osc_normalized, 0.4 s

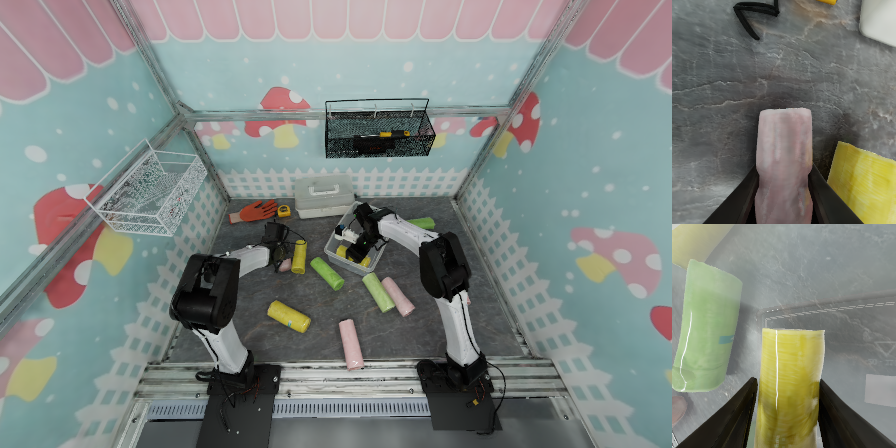R 387 -22 36, -7 42 -90, 83 -48 -29, 58. L 421 252 19, 52 2 -85, 32 -93 17, 35. Camera -54 42 797, 62 -1 -78, -1 -100 0

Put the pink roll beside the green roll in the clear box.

[-0.082, -0.110, 0.377, -0.018, -0.020, -0.123, -0.28, -0.034, -0.046, 0.373, -0.038, -0.004, 0.074, 0.50]
